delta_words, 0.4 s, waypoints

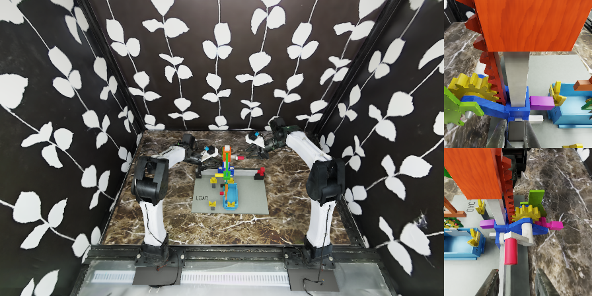R 135 694 536, -81 59 1, 2 1 100, 33. L -17 752 508, 91 41 -1, -2 1 -100, 14. Camera 883, 1 77 63, 100 -1 0

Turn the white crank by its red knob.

R right 15 down 5 near 10 tipaway 1 tipright 3 open 1 L right 17 away 1 tipright 1 close 2
